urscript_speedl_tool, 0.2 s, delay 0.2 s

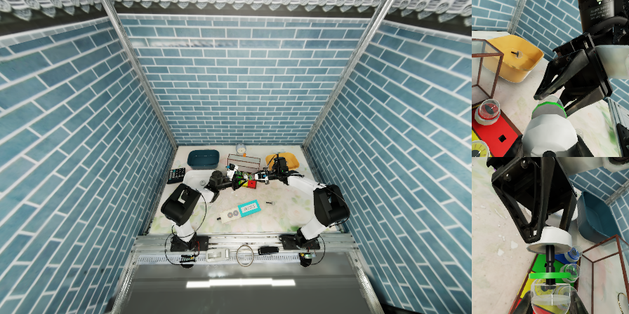R 115 740 442, -91 41 12, -11 -49 86, 31. L 57 732 425, 94 11 31, 33 -49 -81, 40. Camera 891, 1 77 63, 100 -1 0

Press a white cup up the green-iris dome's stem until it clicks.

speedl(in_tool([0.000, 0.000, 0.000, 0.00, 0.00, 0.00]), a=5) # right
rq_move(203) # right
speedl(in_tool([-0.005, -0.001, 0.018, 0.00, 0.00, 0.00]), a=5) # left
rq_move(175) # left
